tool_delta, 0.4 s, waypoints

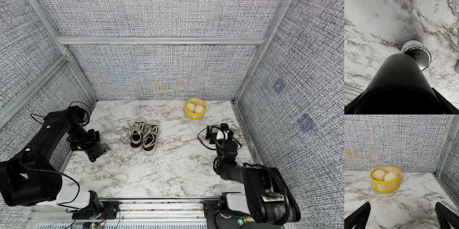R 251 632 426, 2 7 100, 100 -3 -2, 91. L -429 655 326, -3 100 0, 89 3 45, 80. Camera 800, 0 77 64, 100 0 0

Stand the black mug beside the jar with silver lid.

R500500500 L544468488497513505489
